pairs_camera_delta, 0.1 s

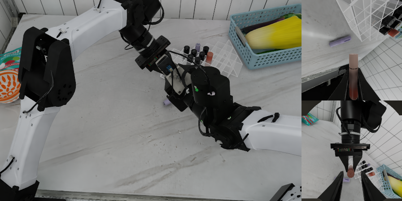R 62 -69 723, -38 -55 75, 73 -67 -12, 43. L 56 -82 788, 63 63 46, 74 -67 -10, 18. Camera 728, -1 -57 -82

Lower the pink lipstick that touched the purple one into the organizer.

R: position x=-3 y=-1 z=+21 rotation rx=-0.1 ry=-0.8 rz=-0.7 grip=+1 | L: position x=+0 y=-3 z=-2 rotation rx=+0.5 ry=+0.3 rz=-0.2 grip=-13
